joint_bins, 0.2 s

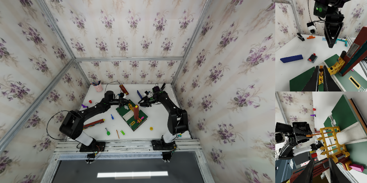R joints 9 95 74 -55 -62 18, 300 -104 204, -2 90 -45, -1 -45 -90, 30. L joints -25 93 54 15 54 18, 324 3 203, 15 -96 -25, -99 -16 2, 8. Camera -128 -71 883, 65 -1 -76, -2 -100 0

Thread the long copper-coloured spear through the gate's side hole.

128 128 128 128 128 128 92 128 131 125 135 128 128 0
